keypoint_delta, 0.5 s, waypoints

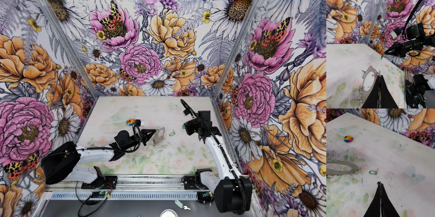R 143 684 445, -41 67 62, 83 0 56, 2. L -60 670 388, 87 3 49, 45 -43 -78, 2. Camera 875, 0 76 65, 100 0 0

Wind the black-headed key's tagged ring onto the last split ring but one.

R500500500504500502496500497 L501497501499501502503497495
